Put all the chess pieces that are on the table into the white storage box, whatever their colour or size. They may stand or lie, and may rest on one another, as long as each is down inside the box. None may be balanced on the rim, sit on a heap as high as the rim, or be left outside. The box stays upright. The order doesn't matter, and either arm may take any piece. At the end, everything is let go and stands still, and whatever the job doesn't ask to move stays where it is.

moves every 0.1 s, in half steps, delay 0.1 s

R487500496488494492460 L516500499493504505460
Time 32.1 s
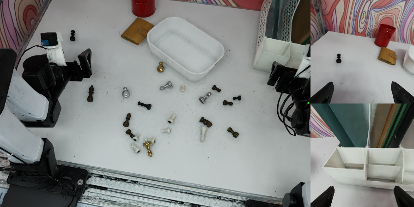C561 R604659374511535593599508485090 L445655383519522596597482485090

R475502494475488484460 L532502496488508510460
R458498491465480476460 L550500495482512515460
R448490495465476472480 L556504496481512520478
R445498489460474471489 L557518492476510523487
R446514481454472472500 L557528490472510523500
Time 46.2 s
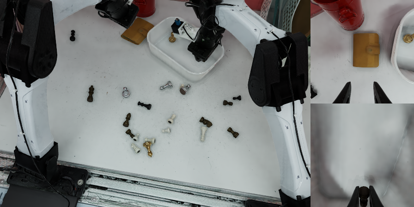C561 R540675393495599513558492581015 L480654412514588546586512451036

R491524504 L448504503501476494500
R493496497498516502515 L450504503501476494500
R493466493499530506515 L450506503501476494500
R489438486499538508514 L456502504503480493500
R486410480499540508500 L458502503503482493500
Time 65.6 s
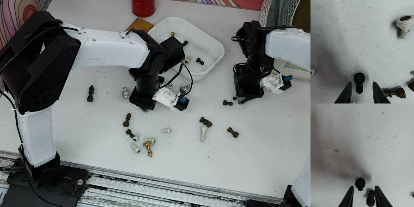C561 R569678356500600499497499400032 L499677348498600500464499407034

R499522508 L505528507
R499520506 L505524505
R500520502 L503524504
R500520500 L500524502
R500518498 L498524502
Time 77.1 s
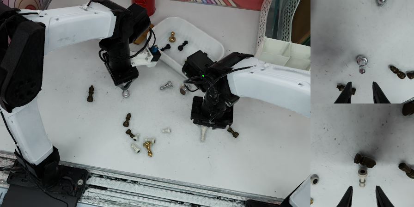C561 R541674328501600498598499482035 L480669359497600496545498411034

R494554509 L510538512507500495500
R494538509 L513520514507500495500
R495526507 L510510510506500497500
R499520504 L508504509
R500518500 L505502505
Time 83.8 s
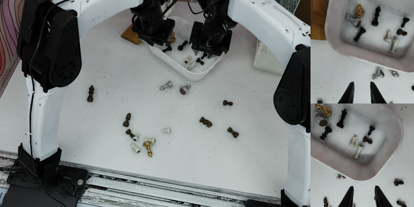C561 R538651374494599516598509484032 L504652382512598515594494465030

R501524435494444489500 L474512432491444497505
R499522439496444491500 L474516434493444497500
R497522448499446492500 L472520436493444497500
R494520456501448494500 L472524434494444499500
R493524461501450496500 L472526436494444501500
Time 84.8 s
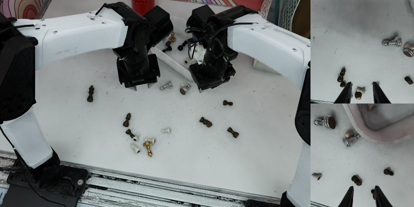C561 R540661351500600503589499546032 L493659348506600504596493527034

R493530459498452498500 L470534432495442505500
R493530459498452500500 L470534436495444507500
R493522471498464502500 L478526457497456507500
R493520475498468502500 L480524465499460506500
R492518479500472502500 L480524467499464506500
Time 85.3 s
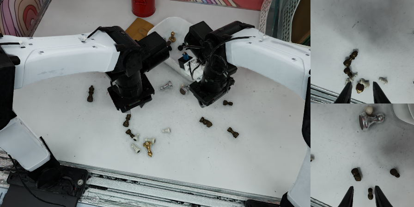C561 R540664344501600500577499564032 L490663337504600501587496549034

R493518475498474502500 L475526464497466507500
R493518475498476502500 L478524467499470506500
R495514481498478502500 L481520475499472506500
R495514483498480502500 L484518478499476506500
R493512483498482502500 L485518482499476506500
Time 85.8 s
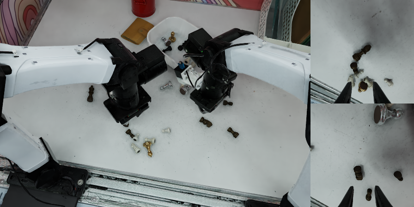C561 R540666341502600499567499574032 L488665331503600500578498562034

R493512483498484502500 L482518481499478506500
R495512483498484502500 L482518481499480506500
R495512483498484502500 L482518481499480506500
R495512485498488502500 L485516484499484504500
R496510487498492502500 L486514490499488504500
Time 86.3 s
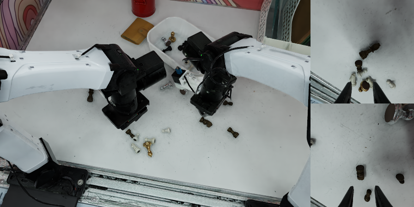C561 R540667339502600499560500580032 L487666328502600499572499570034

R494508491498494502500 L489512494499492504500
R496508491 L489512496499494506500
R496508491 L489512496499494506500
R494508491 L489512496501496506500
R495506493 L489512496501498506500
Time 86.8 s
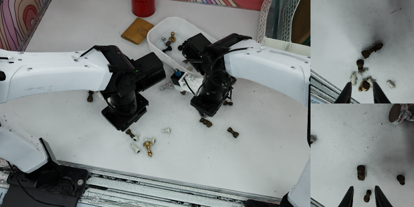C561 R540668339502600499558499581032 L486667327502600499570500572034

R495504497 L489510498
L494504503
L497502505
L497502505
hold
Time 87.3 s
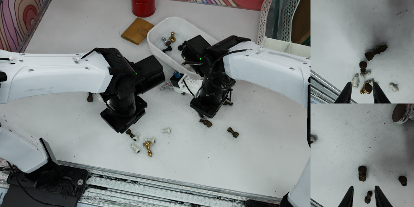C561 R540669338502600499558499581032 L485667327500600500570500572035

hold
hold
hold
R498530498 L502532498
R498558498 L506562497
R498566498 L506568497
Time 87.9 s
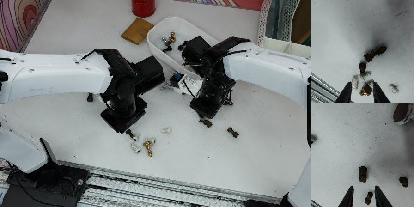C561 R540672338501600499558500582032 L484673326498600498570503572035

R495562505 L511556502
R493558507 L518538507503498493500
R493546507 L518524507503498493500
R496536503 L511516504
R496526501 L509508503
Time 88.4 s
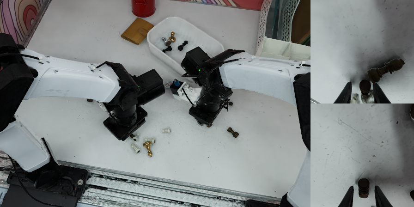C561 R540678338501600501558499582032 L485679327499600499570501572035

R498522498 L506504501
R499522496 L502504500
R503522495493502497500 L502504498
R503522495493502497500 L499504496
R503520495495502497500 L499504496
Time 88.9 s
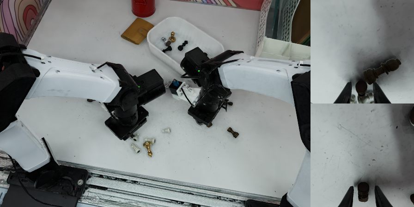C561 R539679338501600500558500582032 L486680327500600500569500572035

R502510498498502498467 L500500498498500500465
R502502500500502500467 L502498498500500500465
R502474500500502498484 L502470498500500500485
R504444499500502498484 L502440498500500498486
R502414502500502500484 L502408500500500498486
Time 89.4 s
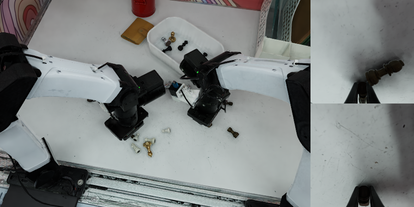C561 R539679338501600498558501582016 L485679326498600499569502572015

R501386504 L504386501
R502402502 L497414496
R506430497 L488452490
R508462490 L481482487495500507490
R509476492 L488488490
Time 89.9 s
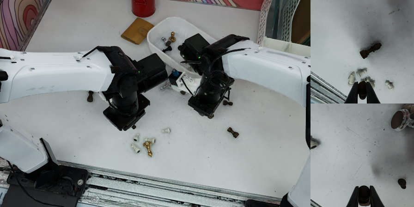C561 R539668338501600498558501582016 L487666327500600500569500572015

R502478500 L495488495
R497480507505500503490 L500486498
R495486509507500503490 L502488500
R497494507 L504488501
R499500504 L502492502
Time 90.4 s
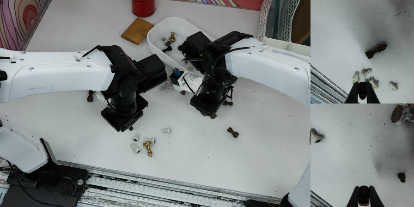C561 R539665338501600499558501582016 L486665327498600499569502572015

R499502504 L502494502
R499502504 L502496502
R499502504
R501502504
R500502502
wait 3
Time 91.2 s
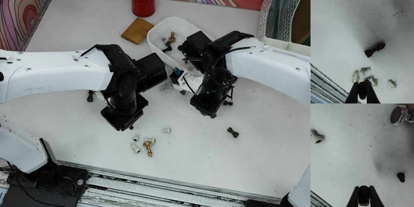C561 R539665338501600499558501581016 L486665327499600499569501572015

hold
hold
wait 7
R499492518502516502490 L505498507502506498490
R498484535505530503490 L509496515502512498490
R496472558507542505490 L514494520503516495490
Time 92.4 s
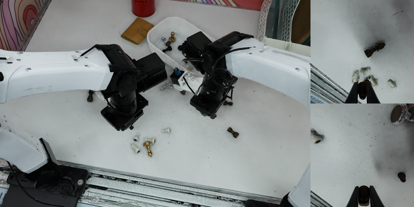C561 R539664340499600501563500577016 L487664327500600500571500571015

R495464576509550506490 L514496524504520497490
R500468577505554505490 L513498526504520497490
R502476571498554502490 L513500528502520500490
R504480566496554503490 L514502532502522500490
R504480566494554503490 L516504534502522502490
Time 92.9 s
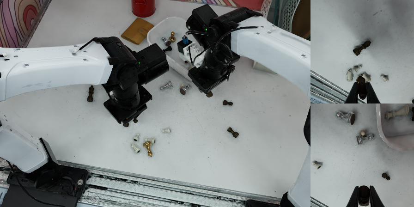C561 R538654355495599509584499553016 L490661332504600503577495563015

R506482568494554503490 L516504534502522502490
R504484570492554503490 L516502534504522501490
R504492570492554503490 L514502534504522501490
R504500568491554504490 L514502534504522501490
R506516566488554502490 L515502536504522501490
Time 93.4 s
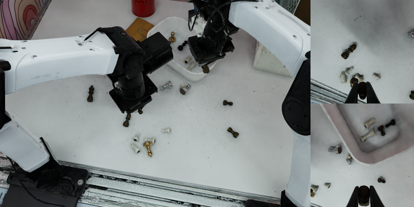C561 R537648370494599513596502527016 L493659337507600505583492555015

R506528566486554502490 L515502538504522501490
R506554558484554503490 L515504536504522501490
R506572548482554503490 L517504536504522501490
R508590531482554501490 L517504536505522503490
R505596526484556501490 L517504536505522503490
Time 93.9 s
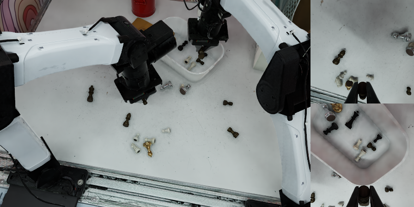C561 R538656382496599510600504491016 L497656344509599508589488544015

R502598520486556502490 L515504538505522503490
R500600522488556502490 L513504536505522503490
R499596518490556502490 L513504536505522503490
R502594512488556500490 L512504534503522506490
R503576508490542500490 L512506534503522506490
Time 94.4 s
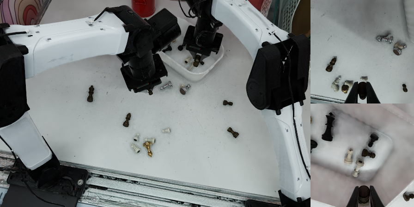C561 R537668384498600505592504460016 L501654351512599510593485533015

R503558506492526501490 L512508534503522506490
R503542506494514501490 L512508534503522506490
R505538503494508501490 L512508534503522506490
R504506501496520503516 L512508534503522506490
R506476499499532504516 L512508534503520506490
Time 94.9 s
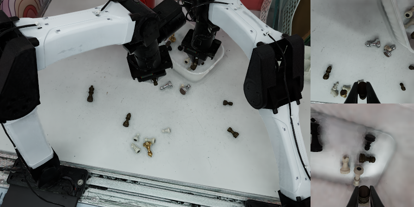C561 R537670385498600505587504450024 L504651357514598512596484522015

R506476499498530502514 L507512525501516506490
R509448496503530504500 L506514523501514506490
R511422494505532505500 L506516521501514506490
R514404487505534505500 L508514525501514506490
R522392478505538505500 L509514529501516504490
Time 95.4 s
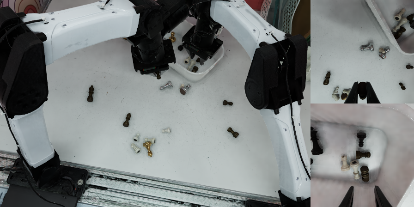C561 R538662383497600507576507435031 L507650361514598513598484514015

R531396466505540505500 L510514531501516504490
R533414460501536504500 L509514527501514504490
R541442446497542505500 L511514528501516506490
R546466437494546503500 L513514530503518506490
R552496428492550503500 L523512551505528505490
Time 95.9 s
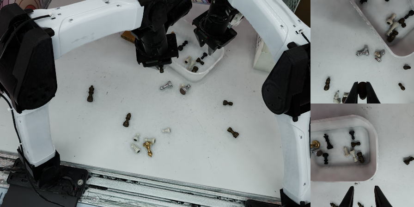C561 R543648374497600508561508421031 L509649365515598514598484507015

R548506437499552504500 L530510568507534507490
R539514456503548506500 L539514580507540507490
R528520475505544505500 L541518580508544509490
R519520493505534503500 L538530575508546511490
R512518498505526503500 L535540573506548513490
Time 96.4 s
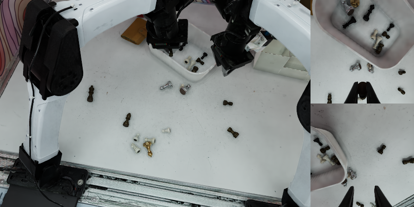C561 R551651361498600504537505407031 L517647379517597518598485486015

R510514500502520502500 L532556567506548513490
R512510498502516502500 L530570566504548513490
R513508496502516502500 L522588553503548516490
R513512494500516502500 L519596547503548516490
R513512494500516502500 L515606536503548516490
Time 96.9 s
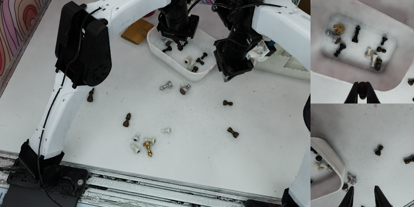C561 R553654359498600505527505404031 L523658391515597517590493458015

R511514496500514500500 L512610530504548513490
R511514494500514500500 L510600525504548511490
R511514494500514500500 L508594521504548511490
R511512494500514500500 L505578517503534508490
R511510496500514500500 L502564512501522506490
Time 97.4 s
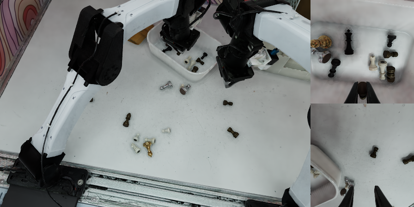C561 R554657357498600504520504402031 L525669394513598515578499438015

R512508498500512500500 L500550510501512504490
R510508498500512500500 L500544510500508502490
R510508498500510500500 L497514507500502500518
R508510497500510500500 L494486503500496498518
R508508499500508500500 L489456496500492498515
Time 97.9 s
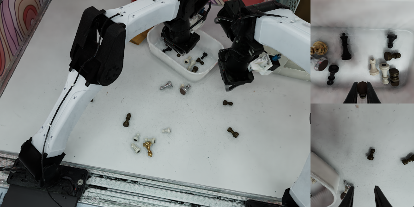C561 R555659355498600503514503401031 L525670394513598516576500435030

R508508499500508500500 L486428488499490496500
R508504501500508500500 L486410488501488494500
R510506498500508500500 L477400476503486493500
R510506498500508500500 L471406463503484491500
R508506499500506500500 L471436464501488496500
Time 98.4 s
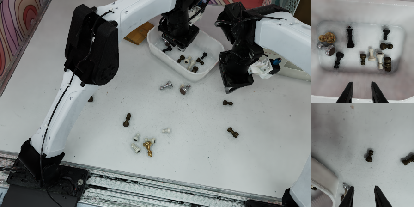C561 R556661354499600503511503401031 L522656390514598516580499439031

R508506499500506500500 L468460455497488496500
R508508499500508500500 L467480449498486498500
R509510496498508500500 L458498436494484499500
R509510496498508500500 L461494438497482496500
R508508497498508500500 L467496443501482494505
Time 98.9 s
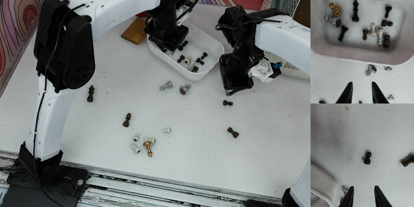C561 R556663354499600502507502400031 L510651376511599512585497447032

R508510497498510500500 L468502445503482493505
R506508497498510500500 L468512445501482496500
R506508499498510500500 L468520445499482496500
R506508499498510500500 L470524446499482496500
R506510499498508498500 L468528445500482498500
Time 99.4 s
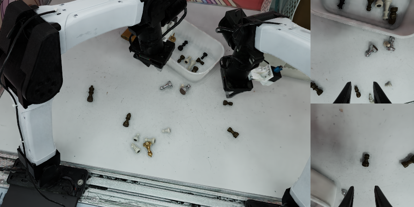C561 R557664353499600502502502400031 L501653362509599509590496456035

R508512497498508498500 L468530445498482498500
R508512497498508498500 L468532445498482500500
R508514497496510499500 L466534447496482501500
R508512497496510499500 L464536445496482503500
R508512497496510499500 L464536445497482505500
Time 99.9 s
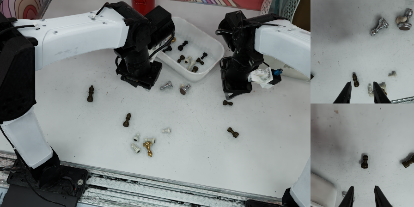C561 R557665353499600502498502400031 L493659349506600504593496465035

R508516497496508499500 L464536445497482505500
R508514497496506499500 L477526463498486502500
R508514497496506499500 L479524471498486502500
R508514497496506499500 L481524475498488502500
R508514497496506499500 L478526469499490504500
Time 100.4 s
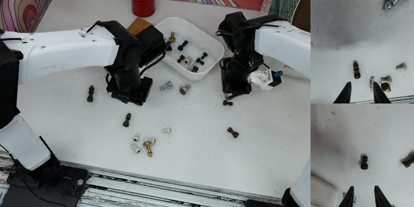C561 R557666352499600502495501400031 L488663341503600502596497471035

R508514497496506499500 L479524471499492504500
R506512497496506499500 L484518477498492502500
R506512497496504499500 L487516484498492502500
R508512497496504499500 L487516486498492502500
R508514497495504497500 L489516484498492502500
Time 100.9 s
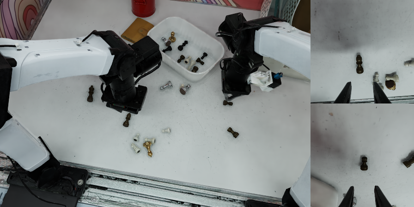C561 R557667352499600501493501400031 L485665337501600500597499476035

R506514497495504497500 L487516482499494504500
R504512497496504499500 L489514482498494502500
R504512497 L490512488498494502500
R504512497 L492512491
R503512495 L495510495
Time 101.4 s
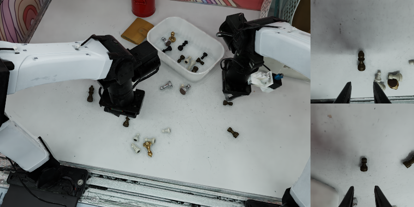C561 R558667352499600501491501400031 L484666335500600499598500478035

R503512495 L495510495
R502510498 L495510495
R502508498 L495510495
L495508495
L500504498
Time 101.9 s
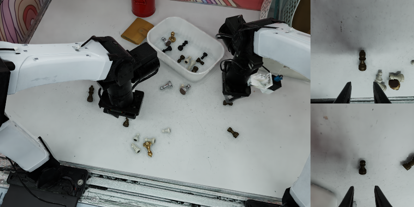C561 R558669352500600499491499400031 L483667334499600498598500479035

hold
hold
hold
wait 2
R500528502 L500530500
R500558502 L500560500
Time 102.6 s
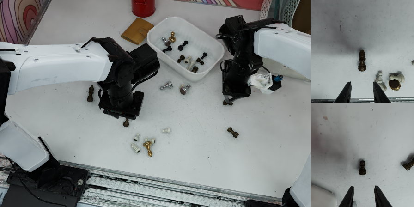C561 R558669352500600500491500400031 L483668334500600499598500479035

R500566502 L500568500
R497558507 L505562503
R495542515 L510550508
R495524515 L510536508
R496514511 L505526507
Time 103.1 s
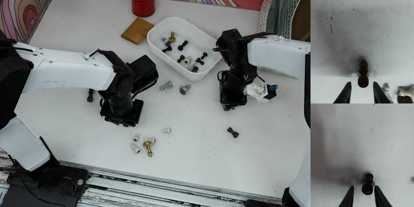C561 R558680351500600499490499400031 L483678333500600499598499479035

R497508507 L503516504
R499504506 L500514502
R498504502 L496514499
R498504500 L496514499
L495512497
